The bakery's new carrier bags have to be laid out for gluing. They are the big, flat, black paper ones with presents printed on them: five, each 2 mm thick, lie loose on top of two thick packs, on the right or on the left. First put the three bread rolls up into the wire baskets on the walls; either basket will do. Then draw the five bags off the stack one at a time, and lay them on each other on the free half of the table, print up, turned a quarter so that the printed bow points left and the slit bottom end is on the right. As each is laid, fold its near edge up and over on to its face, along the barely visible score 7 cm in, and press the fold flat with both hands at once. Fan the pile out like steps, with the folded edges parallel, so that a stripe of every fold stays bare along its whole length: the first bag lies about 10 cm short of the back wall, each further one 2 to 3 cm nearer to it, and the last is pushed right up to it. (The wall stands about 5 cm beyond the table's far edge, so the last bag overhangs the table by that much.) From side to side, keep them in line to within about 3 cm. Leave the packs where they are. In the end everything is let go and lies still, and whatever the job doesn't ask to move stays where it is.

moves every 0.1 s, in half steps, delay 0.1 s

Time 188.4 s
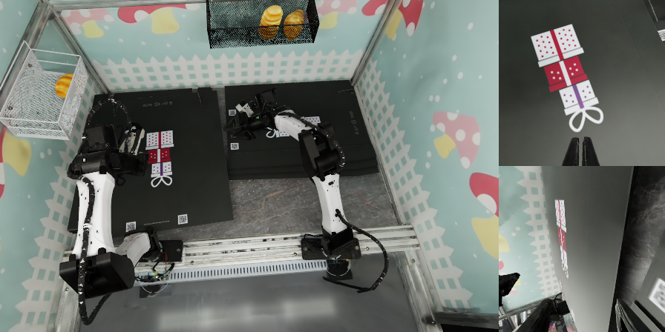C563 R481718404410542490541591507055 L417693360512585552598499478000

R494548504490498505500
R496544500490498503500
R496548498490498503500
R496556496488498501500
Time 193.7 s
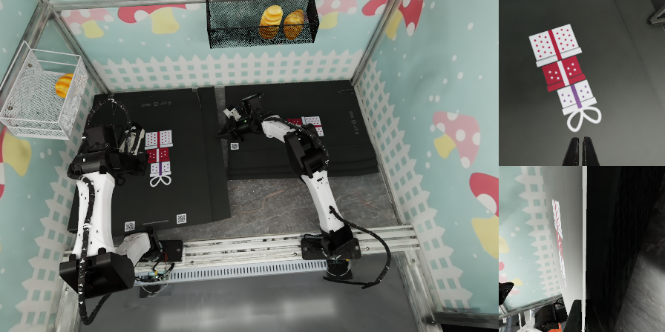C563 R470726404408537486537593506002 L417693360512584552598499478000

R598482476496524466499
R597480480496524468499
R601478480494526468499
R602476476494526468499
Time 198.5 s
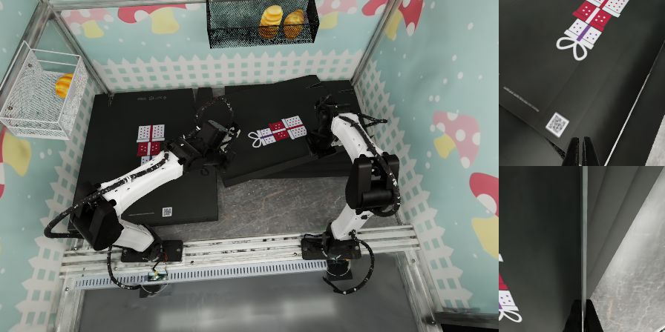C563 R561715378493600502533504406002 L488701370539579547578499438000

R538504508477526487499 L574474529513508491500
R539506520475530484499 L596476532515512489500
R536508504479524487499 L574478527513508491500
R532508502481522487499 L562488526513508489500
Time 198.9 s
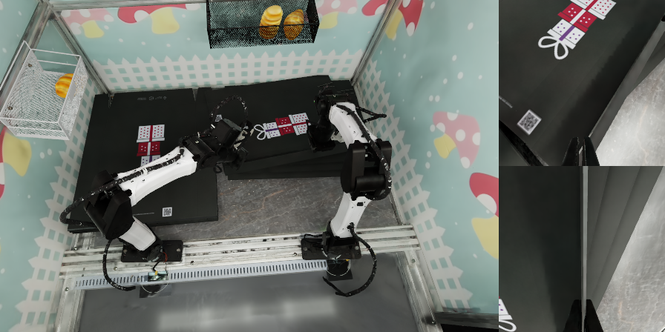C563 R563717383496600494524495403002 L498702372543577547575499434000

R528504500485520487499 L554490527515506489500
R528504504483518489499 L558494530515508487500
R524508494483516489499 L551494523515508491500
R521508489484512493499 L537494522513506491500
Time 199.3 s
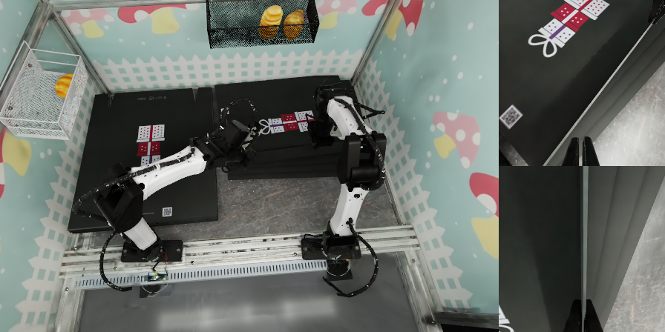C563 R565719388499600490516491402002 L505705375545575547573499432000

R517506487484510495499 L525494522513504489500
R515506485484510497499 L519500519513502491500
R513506483484510497499 L513510515510502493500
R513506483486508497499 L509518513506502496500
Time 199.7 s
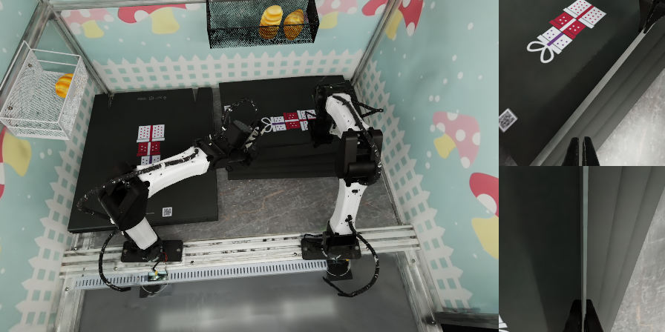C563 R565720390500599488513488402002 L507705377549571550572499431000

R511504481486508497499 L507516514506502496500
R511504481486508497499 L507514512506502494500
R511504481486506497499 L507514510506502494500
R511502479486506497499 L505508510506502496500
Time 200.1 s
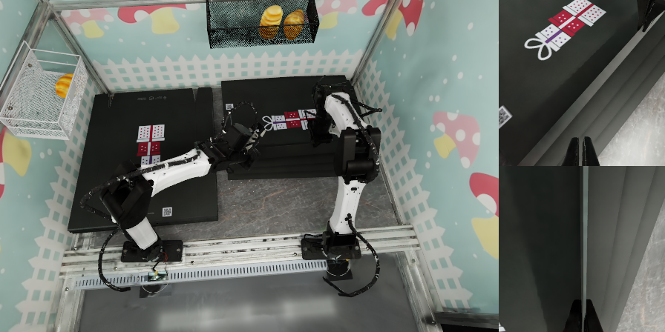C563 R565721391500599487511487401002 L508708378550570551572499431000

R511500477486504499499 L505502510506502496500
R512500475488504499499 L505496510504502496500
R512498473488504499499 L503498508
R512498473488504499499 L501500508
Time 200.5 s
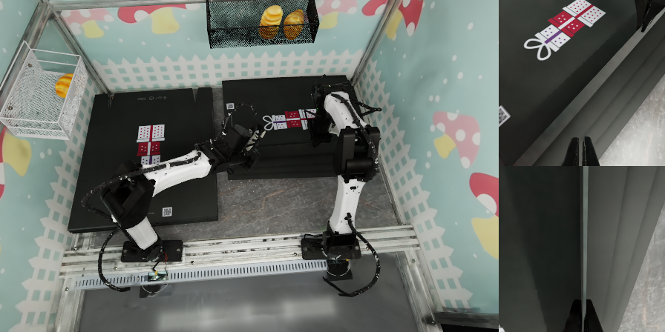C563 R565722392500599486510486402002 L508709378551569552572499431000

R512498473488504499499 L502500506
R510498475488504499499 L502500506
R506498474490502499499
R501500480492500499499
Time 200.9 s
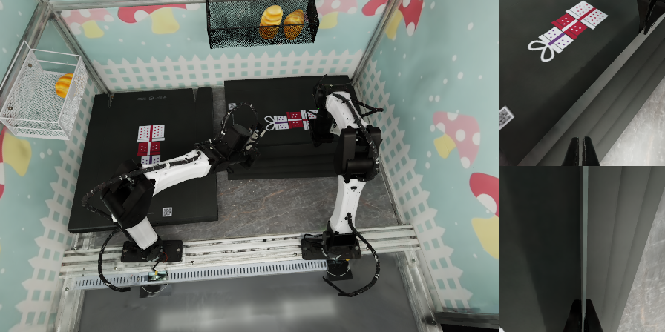C563 R567722391501599484509484402002 L509709379551568552572499430000

R499500486494500500499
R499500488
R499502492
R498502496
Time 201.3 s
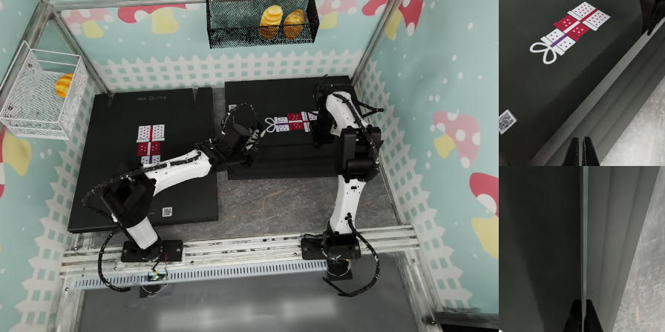C563 R567721389501598481509481402002 L509709379552568552571499430000

hold
hold
hold
R498504526512500501540 L500510500496500506500
R499512552522500501540 L498520502491500509500
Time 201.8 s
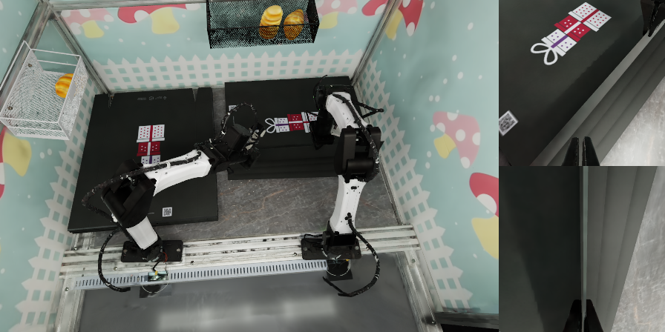C563 R567722389500598481509481402008 L509709379552568552571499430000

R498510564528498502540 L497528510487500513500
R498508568528498502516 L499526518487500515500
R498514566528498502508 L500518526485500515500
R498518568528498500500 L500516528485502517500
